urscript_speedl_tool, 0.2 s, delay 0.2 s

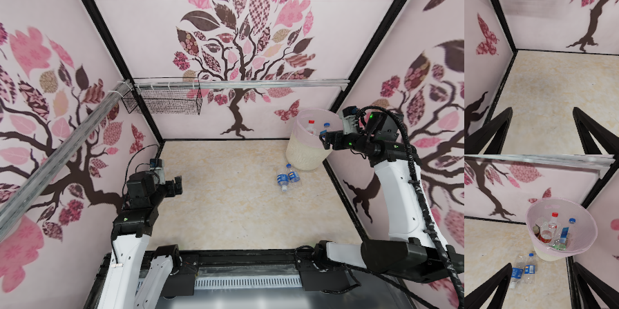R 411 425 454, -6 53 85, 99 -7 11, 87. L -267 540 319, -6 54 84, 100 -1 7, 89. Camera 799, 0 77 64, 100 0 0

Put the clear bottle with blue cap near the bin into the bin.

speedl(in_tool([-0.183, -0.012, 0.166, 0.12, -0.57, 0.16]), a=5) # right
rq_move(1) # right
speedl(in_tool([0.000, 0.000, 0.000, 0.00, 0.00, 0.00]), a=5) # left
rq_move(0) # left
